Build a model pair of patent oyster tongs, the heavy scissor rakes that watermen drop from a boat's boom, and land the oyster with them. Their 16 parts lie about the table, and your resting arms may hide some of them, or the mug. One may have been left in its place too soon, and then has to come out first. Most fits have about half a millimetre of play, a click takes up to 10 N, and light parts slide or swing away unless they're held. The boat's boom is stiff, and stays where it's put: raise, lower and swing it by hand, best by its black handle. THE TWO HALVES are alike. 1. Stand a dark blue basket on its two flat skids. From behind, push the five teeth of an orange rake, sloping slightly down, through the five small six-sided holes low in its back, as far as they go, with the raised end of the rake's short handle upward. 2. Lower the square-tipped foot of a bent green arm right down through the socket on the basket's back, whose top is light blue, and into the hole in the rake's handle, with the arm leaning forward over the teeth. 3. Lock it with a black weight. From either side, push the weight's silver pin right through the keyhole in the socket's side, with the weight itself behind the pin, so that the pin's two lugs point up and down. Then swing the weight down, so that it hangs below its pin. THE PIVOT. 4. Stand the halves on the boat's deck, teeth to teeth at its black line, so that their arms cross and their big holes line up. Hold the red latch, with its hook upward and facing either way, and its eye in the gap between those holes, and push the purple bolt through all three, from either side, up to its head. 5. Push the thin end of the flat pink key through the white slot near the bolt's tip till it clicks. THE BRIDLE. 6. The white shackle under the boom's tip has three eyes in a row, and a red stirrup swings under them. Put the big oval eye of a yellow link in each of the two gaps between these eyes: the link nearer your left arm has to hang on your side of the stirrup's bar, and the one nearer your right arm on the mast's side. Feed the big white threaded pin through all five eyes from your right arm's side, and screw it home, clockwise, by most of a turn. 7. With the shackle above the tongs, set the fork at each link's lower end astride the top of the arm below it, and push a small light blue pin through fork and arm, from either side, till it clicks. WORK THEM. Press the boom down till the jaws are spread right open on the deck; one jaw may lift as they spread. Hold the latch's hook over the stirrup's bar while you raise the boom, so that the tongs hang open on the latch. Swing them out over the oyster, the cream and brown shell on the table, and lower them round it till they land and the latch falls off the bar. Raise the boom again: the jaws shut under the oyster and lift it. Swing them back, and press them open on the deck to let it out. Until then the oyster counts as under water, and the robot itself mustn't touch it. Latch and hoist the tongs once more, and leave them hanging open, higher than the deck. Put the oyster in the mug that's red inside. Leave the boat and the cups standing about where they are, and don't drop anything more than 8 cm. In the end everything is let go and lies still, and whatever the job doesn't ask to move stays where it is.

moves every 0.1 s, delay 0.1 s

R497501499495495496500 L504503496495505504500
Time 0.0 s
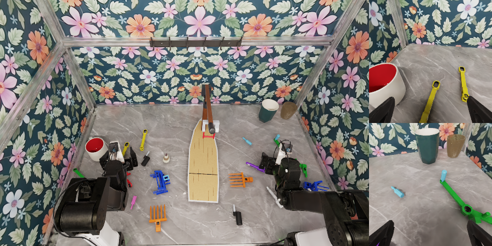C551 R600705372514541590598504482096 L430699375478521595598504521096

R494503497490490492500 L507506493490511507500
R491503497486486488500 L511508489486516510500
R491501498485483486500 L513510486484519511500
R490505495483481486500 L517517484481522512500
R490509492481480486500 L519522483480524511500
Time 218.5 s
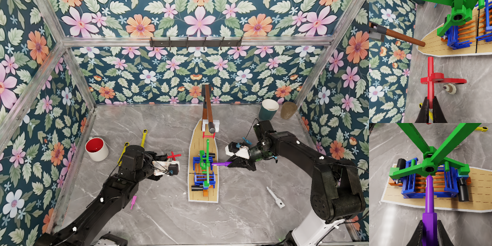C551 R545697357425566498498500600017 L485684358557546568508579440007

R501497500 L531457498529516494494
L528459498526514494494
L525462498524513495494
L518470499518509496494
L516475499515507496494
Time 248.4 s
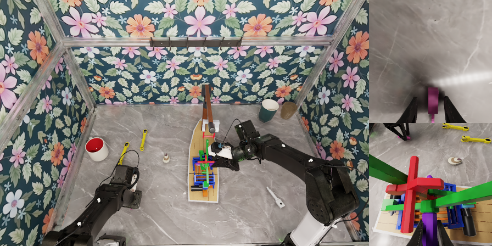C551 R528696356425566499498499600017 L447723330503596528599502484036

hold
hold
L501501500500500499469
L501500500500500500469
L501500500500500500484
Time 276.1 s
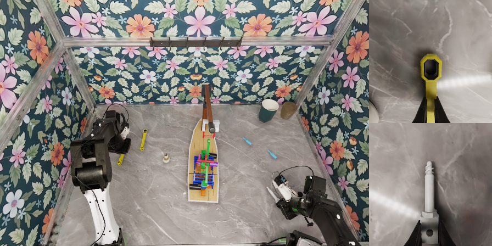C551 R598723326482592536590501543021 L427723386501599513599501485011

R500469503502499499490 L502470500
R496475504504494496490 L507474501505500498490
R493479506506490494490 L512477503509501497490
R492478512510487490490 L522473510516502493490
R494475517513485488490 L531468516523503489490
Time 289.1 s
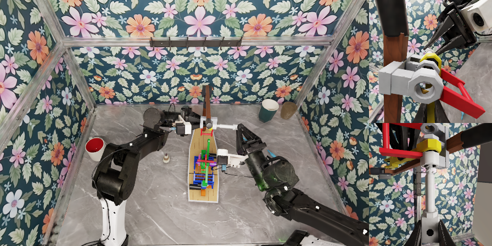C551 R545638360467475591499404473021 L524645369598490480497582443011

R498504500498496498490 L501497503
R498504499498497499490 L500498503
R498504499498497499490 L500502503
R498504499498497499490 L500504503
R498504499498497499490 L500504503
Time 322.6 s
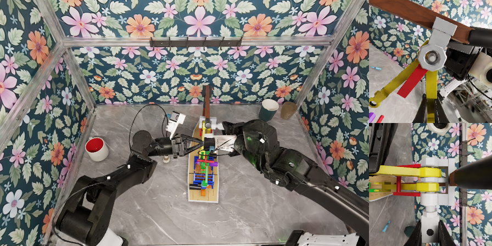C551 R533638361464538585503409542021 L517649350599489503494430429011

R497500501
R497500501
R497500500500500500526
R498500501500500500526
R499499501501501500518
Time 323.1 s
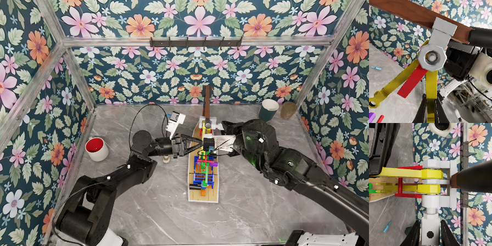C551 R531640361463540584502410543036 L517649350599489503494430429011

R506491500503503502500
R508487499504503502500
R508488498503503502500
R507490498503495505500
R505493499503488508500
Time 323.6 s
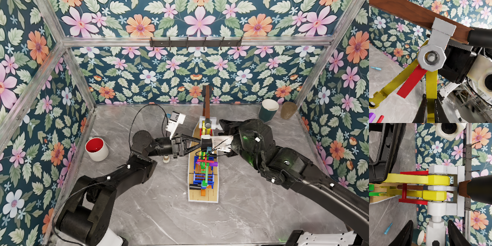C551 R531640361462540584501410544045 L517649350599488503494430429011

R501498500502481509500
R495503499501476509500
R488504497500472510500
R486505494500470510500
R486502492501469511500
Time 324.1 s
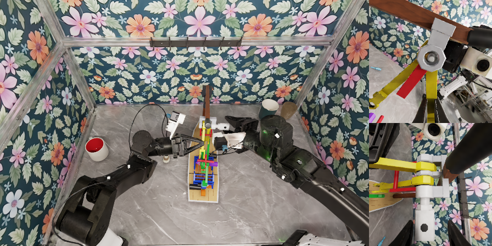C551 R534638363444532576505409542045 L517649350599488503494430429011

R486500490502469511500
R487500489502469512500
R487502489501468511500
R488506490500468511500
R489509492499468510500
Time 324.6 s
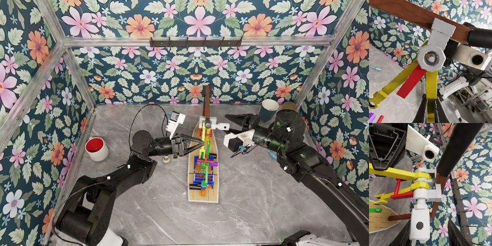C551 R533636362419520556505408540045 L517649350599488503494430429011

R490508491499469510500
R492506490499469511500
R494506489498470511500
R496507489498470511500
R497507490497478508500
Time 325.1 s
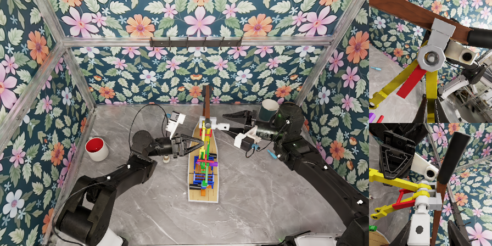C551 R531636361404506527505408538045 L517649350599488503494430429011

R499507491496485504500
R500507493496491501500
R501508497495495500500
R501510501494497500500
R502512503493499499500
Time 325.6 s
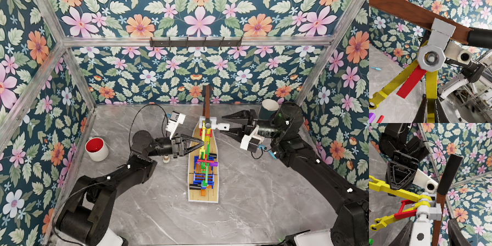C551 R530634358401500512504407536045 L517649350599488503494430429011

R501512504493500499500
R501511503494500499500
R500509502495500499500
R500507501496500499500
R500504501
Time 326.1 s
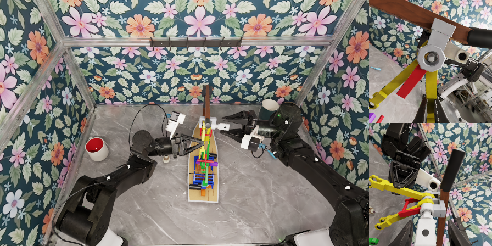C551 R531637359401501511503408540045 L517649350599488503494430429011

hold
hold
hold
hold
hold
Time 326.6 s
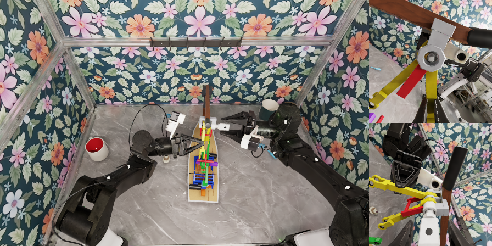C551 R531638359401502510503409542045 L517649350599488503494430429011

R500499500501500500464
R500499500501500500464
R500499500501500500480
R500499500501500500489
R500499500501500500490
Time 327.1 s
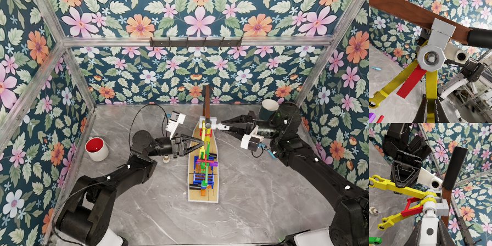C551 R531638359401502510503409542021 L517649350599488503494430429011

R500500500501500500490
hold
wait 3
R499500500492500501490
R499499500484500502490
R498499500477501503490
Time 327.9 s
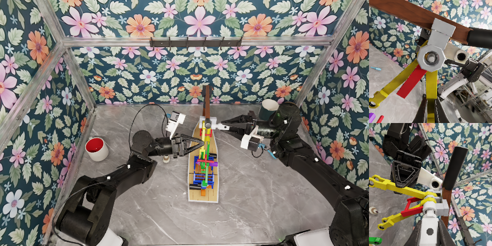C551 R531638359401502510503410544021 L517649350599488503494430429011

R498499500472501504490
R498499500470500504490
R498499500469500504490
R498499500469500504490
R498499500469500504490
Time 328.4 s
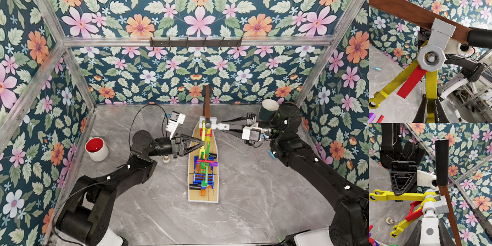C551 R531637359401502510506428569021 L517649350599488503494430429011

R499499501469500504490
R498499501469500504490
R498499501470500504490
R498499501470500504490
R498499501469501504490
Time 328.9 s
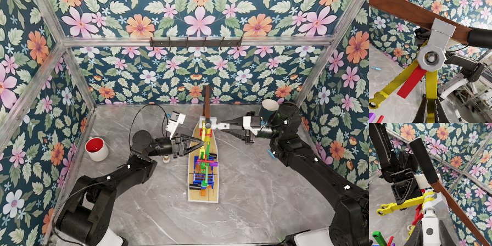C551 R531637359400502510508456590021 L517649350599488503494430429011

R498499501469501504490
R498499501469501504490
R498499501469501504490
R498499502469501504490
R498499502470501504490
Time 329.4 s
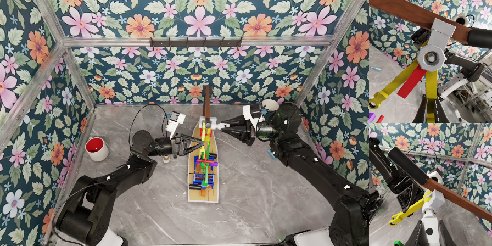C551 R531638360400502509509491599021 L517649350599488503494430429011

R498499502470501504490
R498499502470501504490
R498499502470501504490
R498499502470501504490
R498499502470501504490
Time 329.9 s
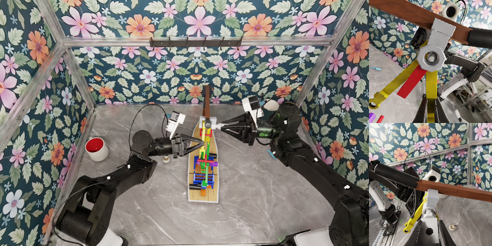C551 R531638360400501509509523597021 L517649350599488503494430429011

R498499502470501504490
R498499502470501504490
R497499502470501504490
R497499503470501503490
R497499503470502503490
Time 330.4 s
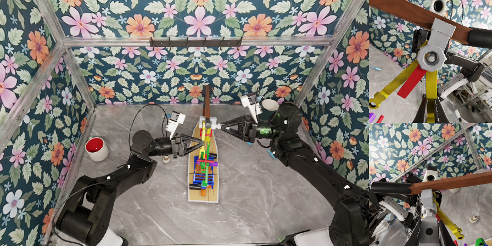C551 R531638360400501509507558581021 L517649350599488503494430429011

R497499503470502503490
R497499503469502504490
R497499503468502504490
R497499503468502504490
R497499503469502503490
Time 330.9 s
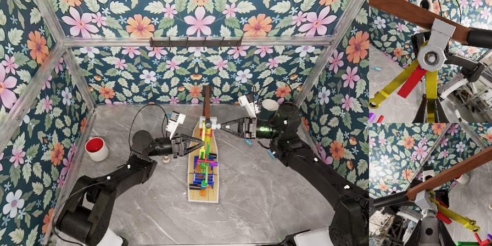C551 R531638360400500509505580559021 L517649350599488503494430429011

R498500503469502503490
R498500503469502503490
R497500503469502503490
R497500503468502503490
R497500503468501503490
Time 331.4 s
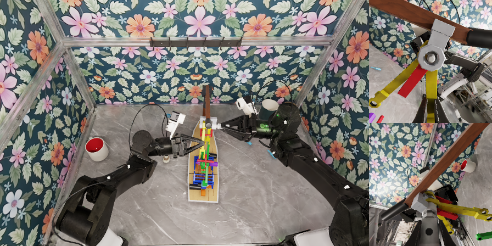C551 R530638360400500509502597525021 L517649350599488503494430429011

R497500503467501503490
R498500503467501503490
R498500503467501503490
R498500503467501503490
R497500502467501503490
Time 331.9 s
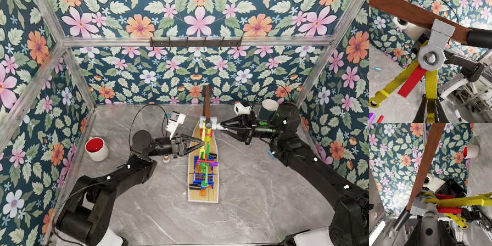C551 R530638360400500509499600491021 L517649350599488503494430429011

R497500502467501503490
R498500502475501502490
R498500503483501501490
R498500503490501501490
R498500502493501500490
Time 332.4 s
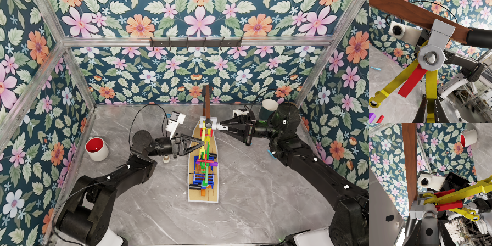C551 R530639360400500509496594465021 L517649350599488503494430429011

R499500503495501500490
R499500503497501500490
R499500502
R499500502
R499500502
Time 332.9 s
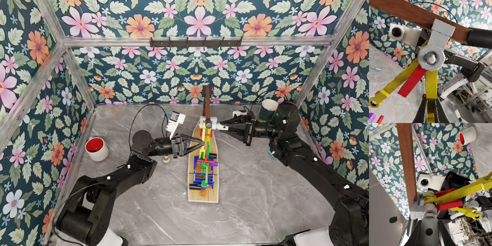C551 R530639360400500509496591460021 L517649350599488503494430429011

R499500502
R499500502
R499500502
R499500502
R499500502501501500526
